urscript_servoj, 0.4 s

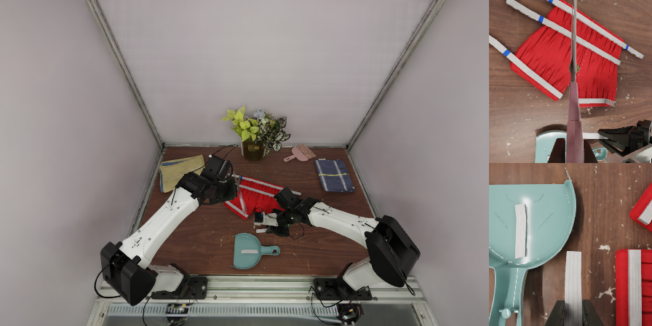R joints 40 91 53 -33 -24 -43, 205 -36 75, -4 51 -86, 100 -1 -5, 12. L joints -32 79 77 -57 5 -40, 287 114 231, 38 -35 -86, 4 -92 39, 9. Camera -98 64 895, 63 0 -78, 0 -100 0
servoj([0.7060, 1.5800, 0.9323, -0.5772, -0.4222, -0.7539]) # right
rq_move(223) # right
servoj([-0.5526, 1.3836, 1.3515, -1.0006, 0.0931, -0.6955]) # left
rq_move(231) # left

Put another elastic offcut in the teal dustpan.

servoj([0.8834, 1.5621, 0.8919, -0.4200, -0.3653, -0.5701]) # right
rq_move(236) # right
servoj([-0.5492, 1.3585, 1.3500, -1.0380, 0.1549, -0.6601]) # left
rq_move(255) # left
